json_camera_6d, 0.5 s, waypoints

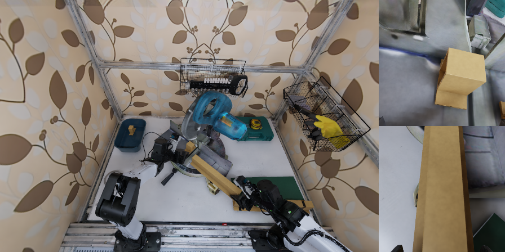R 224 313 790, -58 2 82, 67 -56 49, 64. L -49 137 925, 57 -12 81, 80 30 -52, 94. Camera 909, 2 -65 -76
{"right": {"position": [0.224, 0.313, 0.790], "rotation": [-0.463, -0.830, -0.312, 0.672, -0.558, 0.487], "gripper": 0.064}, "left": {"position": [-0.049, 0.137, 0.925], "rotation": [0.186, -0.946, -0.267, 0.801, 0.304, -0.516], "gripper": 0.094}}

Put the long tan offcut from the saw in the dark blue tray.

{"right": {"position": [0.204, 0.293, 0.796], "rotation": [-0.598, -0.796, -0.091, 0.670, -0.559, 0.488], "gripper": 0.064}, "left": {"position": [-0.009, 0.115, 0.965], "rotation": [0.175, -0.931, -0.320, 0.802, 0.323, -0.503], "gripper": 0.095}}
